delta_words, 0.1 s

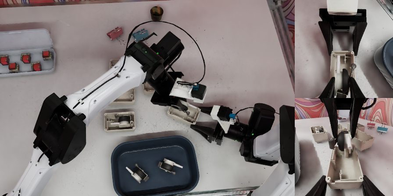R 176 844 277, -89 20 40, 41 -1 91, 55. L 117 786 302, 56 79 -25, -40 0 -92, 21. Camera 878, 2 93 38, 100 -2 0

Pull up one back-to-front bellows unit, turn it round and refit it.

R right 5 down 29 near 5 tipnear 8 cw 4 tipright 3 close 10 L left 1 down 6 tipleft 1 close 7
